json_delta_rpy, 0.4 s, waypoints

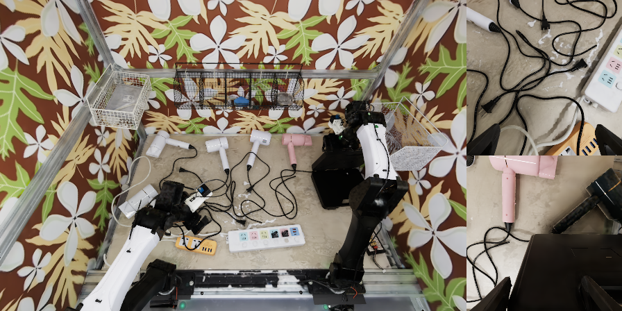R 463 -359 209, 31 3 -95, 9 -100 0, 75. L 210 181 155, 39 -48 -78, -77 -64 1, 95. Camera -108 68 887, 62 -1 -78, -1 -100 0

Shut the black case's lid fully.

{"right": {"position": {"x": -68.6, "y": -5.9, "z": -17.5}, "rotation": {"roll": 0.7, "pitch": -12.1, "yaw": 0.0}, "grip": 0.76}, "left": {"position": {"x": -0.1, "y": 0.4, "z": -0.3}, "rotation": {"roll": -0.1, "pitch": 0.1, "yaw": -0.1}}}
